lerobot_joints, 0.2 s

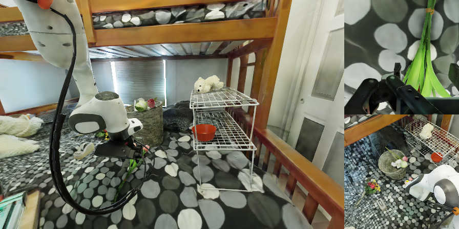R joints -11 21 36 -150 47 188 -68, 444 163 79, 23 20 -95, -65 76 0, 66. Camera 241 -387 476, 61 73 -30, 76 -64 -1
{"j1.pos": -10.7, "j2.pos": 21.2, "j3.pos": 35.5, "j4.pos": -149.7, "j5.pos": 47.0, "j6.pos": 187.9, "j7.pos": -67.9, "grip.pos": 75}

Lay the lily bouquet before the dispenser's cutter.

{"j1.pos": -4.4, "j2.pos": -0.9, "j3.pos": 28.4, "j4.pos": -155.0, "j5.pos": 38.5, "j6.pos": 170.3, "j7.pos": -54.8, "grip.pos": 75}
